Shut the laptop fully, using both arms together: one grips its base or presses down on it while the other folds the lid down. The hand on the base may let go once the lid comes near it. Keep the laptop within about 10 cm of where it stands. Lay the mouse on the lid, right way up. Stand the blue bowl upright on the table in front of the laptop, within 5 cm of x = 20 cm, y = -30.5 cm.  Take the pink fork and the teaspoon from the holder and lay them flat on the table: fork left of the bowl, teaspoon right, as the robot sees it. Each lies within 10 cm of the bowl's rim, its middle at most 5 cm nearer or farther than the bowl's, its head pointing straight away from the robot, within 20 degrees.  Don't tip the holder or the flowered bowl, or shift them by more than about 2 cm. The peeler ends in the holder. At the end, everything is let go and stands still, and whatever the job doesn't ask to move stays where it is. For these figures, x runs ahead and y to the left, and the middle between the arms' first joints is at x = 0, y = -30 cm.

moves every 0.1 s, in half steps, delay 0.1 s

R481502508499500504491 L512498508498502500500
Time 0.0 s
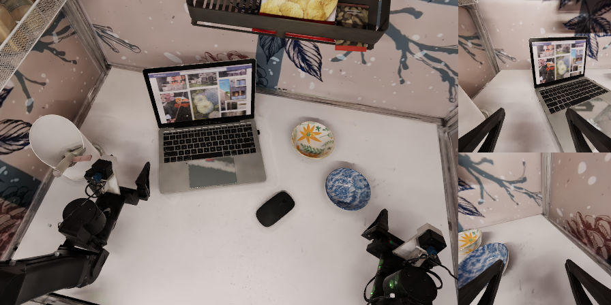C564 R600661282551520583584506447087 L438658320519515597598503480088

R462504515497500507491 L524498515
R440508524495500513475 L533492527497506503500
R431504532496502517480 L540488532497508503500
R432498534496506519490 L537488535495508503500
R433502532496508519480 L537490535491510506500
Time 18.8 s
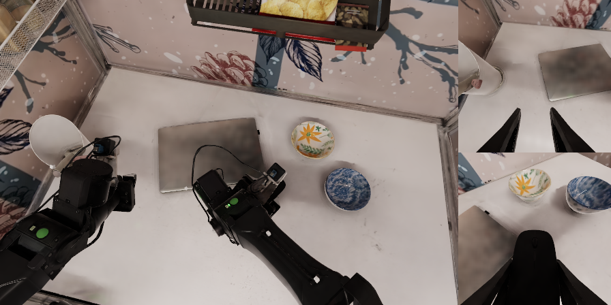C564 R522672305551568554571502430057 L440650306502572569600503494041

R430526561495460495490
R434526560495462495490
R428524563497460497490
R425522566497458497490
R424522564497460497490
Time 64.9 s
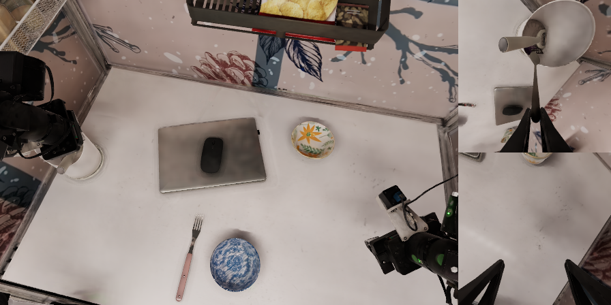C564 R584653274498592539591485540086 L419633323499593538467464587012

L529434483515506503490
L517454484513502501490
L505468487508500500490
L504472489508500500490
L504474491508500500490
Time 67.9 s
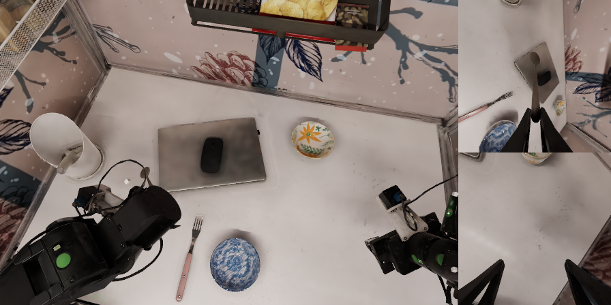C564 R584653274498592539591485540086 L465637289505577564537439570012

L555536473519518520490
L557542471517518523490
L556544469517518523490
L556542469517518523490
L554544467517520521490
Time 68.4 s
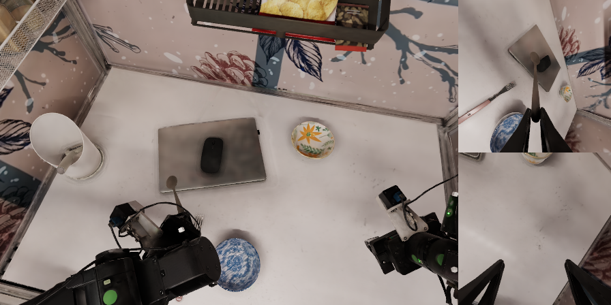C564 R584653274498592539591485540086 L478642280509571570555438556012

L554544465519520520490
L554546465519520522490
L557546462519520522490
L557548462519520522490
L557544461519522522490
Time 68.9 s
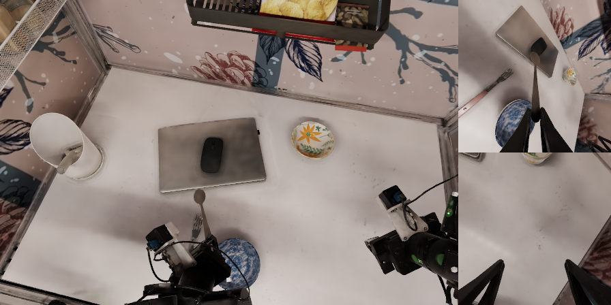C564 R584653274498592539591485540086 L491650270514566574570441540012

L559542460519522522490
L540528477516516517490
L542526478516516517490
L545526473518518516490
L559536460519524520490
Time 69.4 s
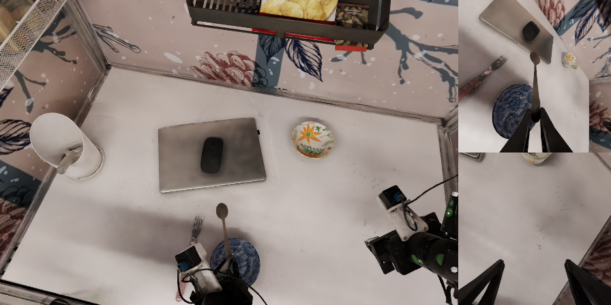C564 R584653274498592539591485540086 L501656261518562576579445526012

L544534469517520519490
L543532472517518519490
L546532469519520518490
L558540458519524522490
L542536468517520519490
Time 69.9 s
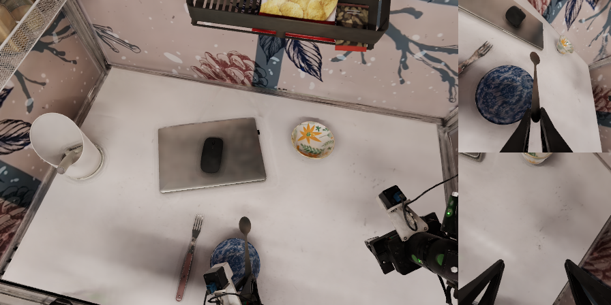C564 R584653274498592539591485540086 L512662252525559577586450511012

L540538470517518521490
L542540470519520520490
L551546462519522522490
L542558466519522522490
L530556479517518519490
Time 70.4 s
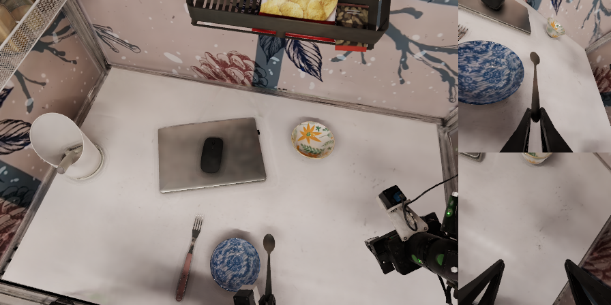C564 R584653274498592539591485540086 L522670243531557576590457496012

L522552489516514517490
L516540496515510513490
L510538500513508511490
L505536503512506509490
L499536506510506510490
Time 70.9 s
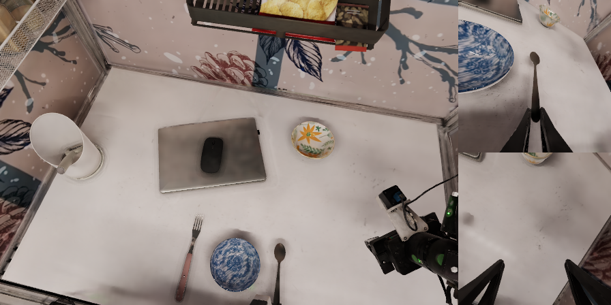C564 R584653274498592539591485540086 L526676239533556576592462488012

L495540507510504510490
L490542509511504512490
L488546509511504514490
L486546509511504514490
L486542509511504514490
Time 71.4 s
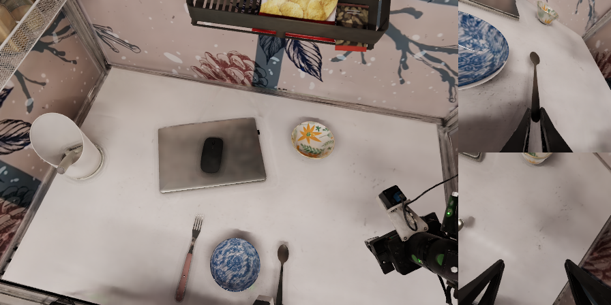C564 R584653274498592539591485540086 L528679239535555576591461486012

L486536509511502514490
L486530509511502514490
L484528510511502512490
L484526510511502512490
L484526510509502512490
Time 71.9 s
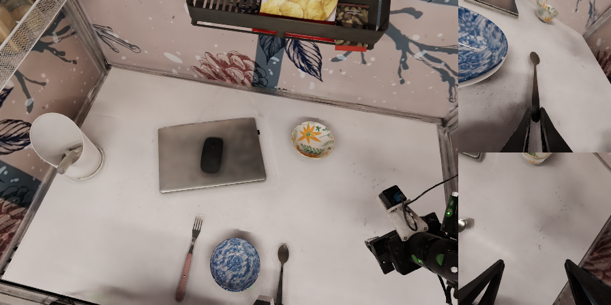C564 R584653274498592539591485540086 L528681239536554576591462484012

L485522507509500510490
L491514504506500507490
L495504503
hold
hold
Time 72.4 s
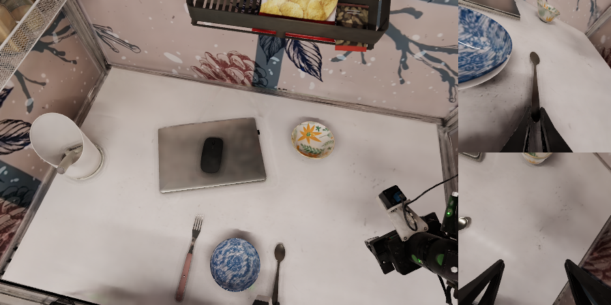C564 R584653274498592539591485540086 L526684240534553578593467482012

hold
hold
L500500500498500500521
L500500500498500500521
L502500500498500500517
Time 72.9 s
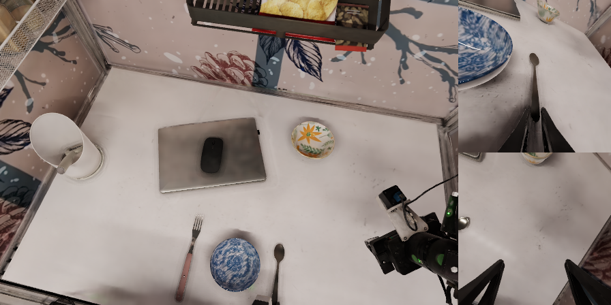C564 R584653274498592539591485540086 L526684240533553578593467482023

hold
hold
hold
L500482500498498502500
L500466500497494505500
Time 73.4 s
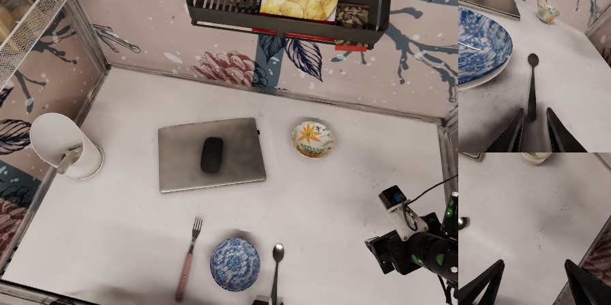C564 R584653274498592539591485540086 L526684240533553578593468482031

L487436505495490507505
L472412511494486508505
L432406528492486510514
L406402538492484508512
L385410546490484509518
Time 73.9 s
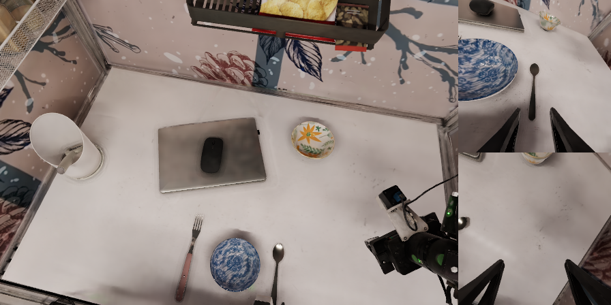C564 R584653274498592539591485540086 L522673241527555579595472486044

L375424553491484512513
L383444547491486514519
L397456542492488512513
L409464535492490512506
L410470537492490512512
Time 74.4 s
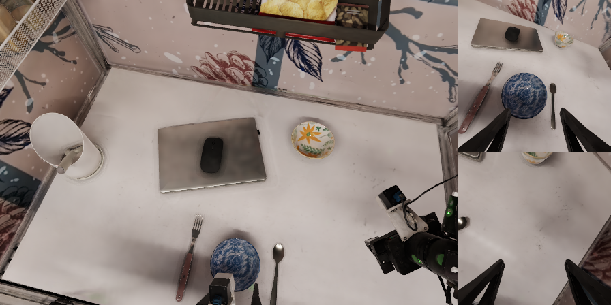C564 R584653274498592539591485540086 L503658250518558580597477495070

L410470539492490510512
L413472540492490510507
L415476540491490512506
L415480542491492514505
L417486539491492514500
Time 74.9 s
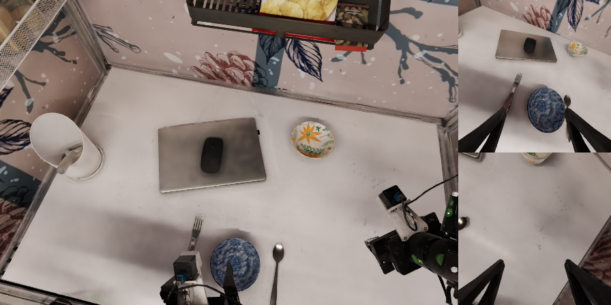C564 R584653274498592539591485540086 L488651259510560579598480503085

L415488542491494514500
L418490543491494514500
L419494543491494514500
L422498544491496514500
L424502544491496512500
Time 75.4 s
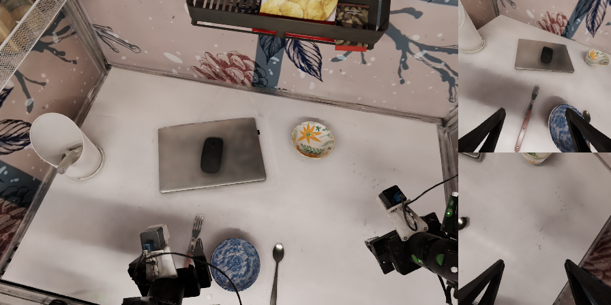C564 R584653274498592539591485540086 L472648269500562578599487511086

L428504545490496510500
L434504546492498508500
L439506549492498508500
L447506547492500508500
L471504533495504503500
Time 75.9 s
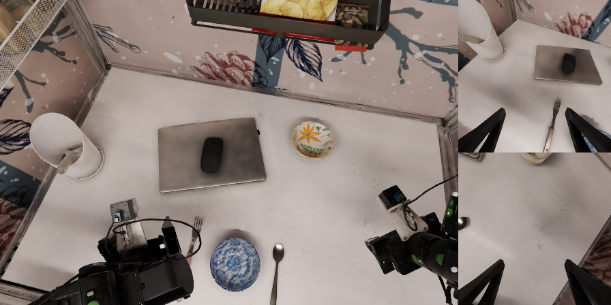C564 R584653274498592539591485540086 L455649280487565575598496520086

L479504527494506501500
L483504522496504499500
L481502525
L484500522497502497500
L490500519499504494500
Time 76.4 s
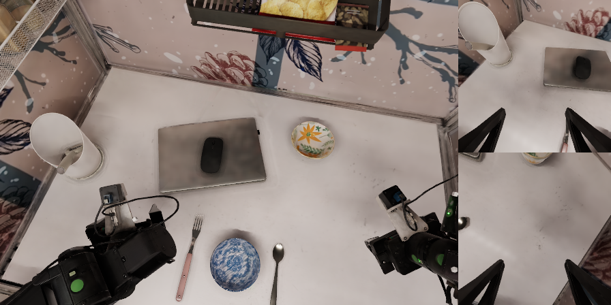C564 R584653274498592539591485540086 L447650286482566573598502522086

L495498515499504494500
L497500513501504494500
L497498513501502494500
L495498513501502494500
L495496513500502492500
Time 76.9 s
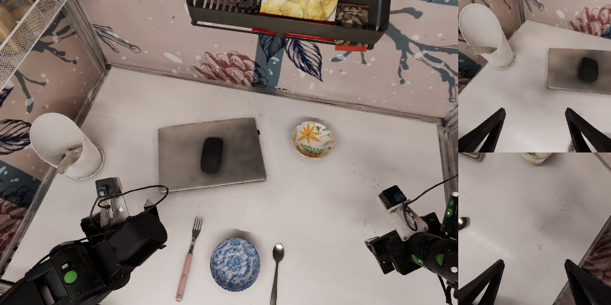C564 R584653274498592539591485540086 L444650288480567572597505522086

L500496508500502492500
L507496505502502491500
L511496502502502491500
L509496502502502491500
L507496505502502489500
L507496505502502491500
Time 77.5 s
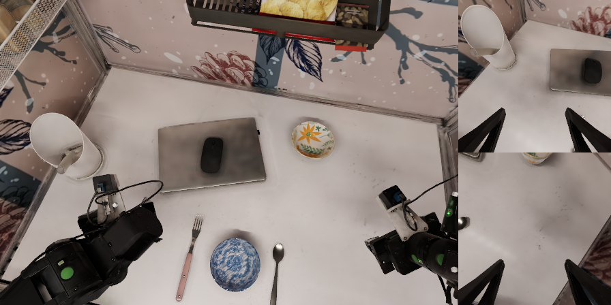C564 R584653274498592539591485540086 L443650290480567572597505522086

L509498502502502491500
L504498501501500494500
hold
hold
hold
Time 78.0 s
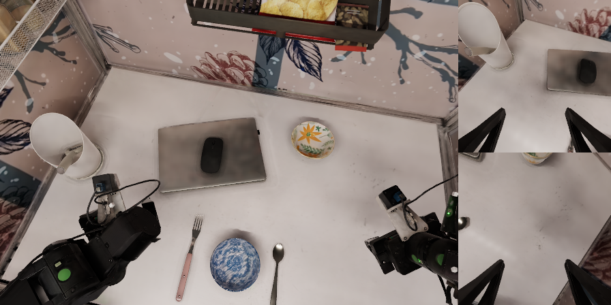C564 R584653274498592539591485540086 L444650290483567572598502521086

hold
hold
hold
hold
hold
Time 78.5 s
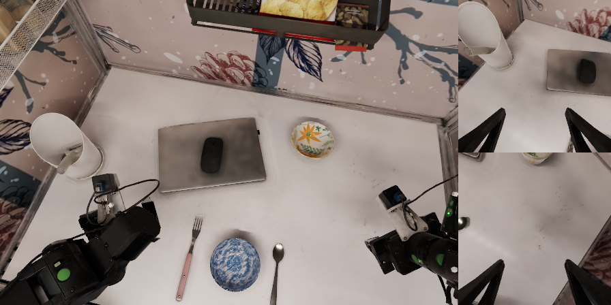C564 R584653274498592539591485540086 L444650290483567572598501522086

hold
hold
hold
hold
hold
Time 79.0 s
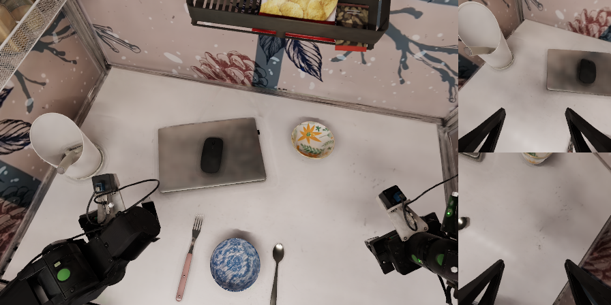C564 R584653274498592539591485540086 L444650290483567572598501522086

hold
hold
hold
hold
hold
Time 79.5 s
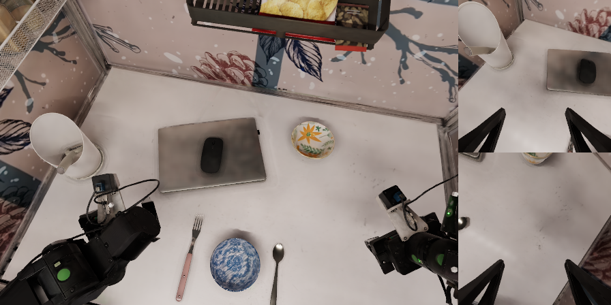C564 R584653274498592539591485540086 L444650290483567572598501522086

done
